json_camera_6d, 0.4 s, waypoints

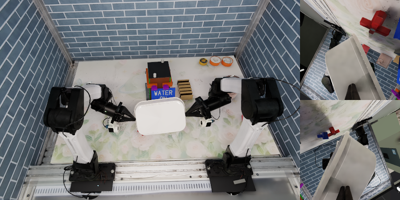R 177 65 798, -91 40 8, 14 50 -85, 0. L -80 89 804, 91 39 10, 10 -46 88, 0. Camera 836, -2 -57 -82
{"right": {"position": [0.177, 0.065, 0.798], "rotation": [0.378, 0.768, 0.518, 0.142, 0.504, -0.852], "gripper": 0.000}, "left": {"position": [-0.080, 0.089, 0.804], "rotation": [-0.392, 0.798, 0.457, 0.098, -0.458, 0.883], "gripper": 0.000}}

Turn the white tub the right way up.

{"right": {"position": [0.175, 0.062, 0.792], "rotation": [0.245, 0.498, 0.832, 0.204, 0.812, -0.546], "gripper": 0.000}, "left": {"position": [-0.073, 0.072, 0.795], "rotation": [-0.234, 0.559, 0.795, 0.154, -0.787, 0.598], "gripper": 0.000}}
